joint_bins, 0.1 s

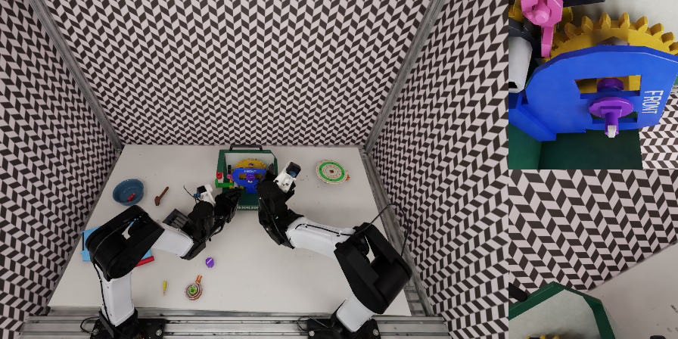R joints 39 93 49 35 51 34, 417 -131 225, 97 -20 -12, -24 -87 -44, 55. L joints -39 111 41 65 -6 -84, 395 4 130, 83 -54 -11, 2 -15 99, 19. Camera -109 -52 870, 64 0 -77, 0 -100 0

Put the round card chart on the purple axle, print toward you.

125 129 122 140 132 135 151 128 128 128 128 128 128 50
